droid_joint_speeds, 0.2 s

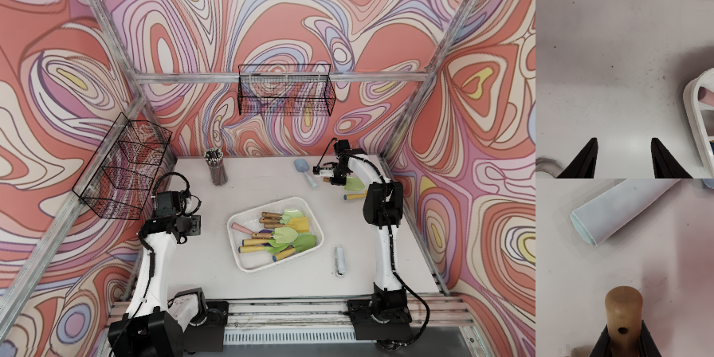R joints 6 140 124 -58 -1 -73, 536 -248 49, 26 5 -96, 95 -20 25, 23. L joints 11 61 51 -52 5 8, 257 340 163, 48 2 -88, 4 -100 0, 50. Camera -122 64 892, 63 0 -78, -1 -100 -1

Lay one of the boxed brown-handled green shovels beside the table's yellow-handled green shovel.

[0.00, 0.03, -0.19, 0.21, 0.00, 0.00, 1.00, 0.00, 0.00, 0.00, 0.00, 0.00, 0.00, 0.46]
